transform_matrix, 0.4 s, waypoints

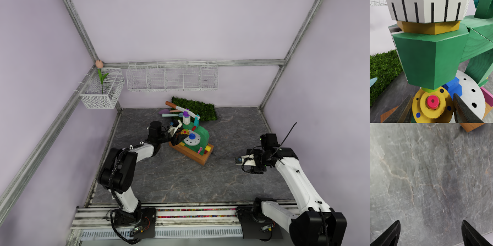R 221 -283 131, 30 18 -94, 95 -2 30, 76. L 396 56 171, 41 -88 -24, -90 -43 1, 49. Camera -113 59 888, 63 -1 -78, -2 -100 0
right matrix: -0.029 0.955 0.296 0.221 0.984 -0.024 0.175 -0.283 0.175 0.296 -0.939 0.131; gripper: 0.076
left matrix: 0.108 -0.904 0.414 0.396 -0.209 -0.428 -0.879 0.056 0.972 0.009 -0.235 0.171; gripper: 0.049

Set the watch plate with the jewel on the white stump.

right matrix: -0.029 0.955 0.295 0.221 0.984 -0.024 0.175 -0.283 0.174 0.296 -0.939 0.131
left matrix: 0.108 -0.895 0.432 0.401 -0.193 -0.445 -0.874 0.050 0.975 0.012 -0.221 0.172; gripper: 0.044
